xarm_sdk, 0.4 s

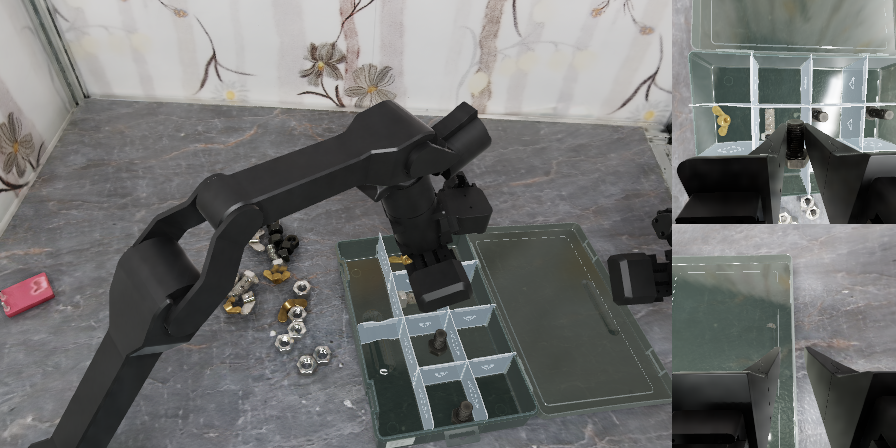R 345 -380 65, 47 24 -85, 24 -96 -14, 22. L 306 -90 107, 0 -30 -95, -96 -26 8, 13. Camera -120 2 701, 64 5 -76, 8 -100 0
right.set_servo_cartesian([345.2, -379.7, 64.9, -170.8, -30.4, 9.1])
right.set_gripper_position(218)
left.set_servo_cartesian([305.5, -89.9, 107.1, 175.2, -17.1, -73.7])
left.set_gripper_position(128)

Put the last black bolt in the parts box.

right.set_servo_cartesian([345.2, -379.8, 65.0, -170.9, -30.4, 9.0])
right.set_gripper_position(224)
left.set_servo_cartesian([303.4, -93.1, 91.7, 175.3, -17.1, -74.2])
left.set_gripper_position(57)
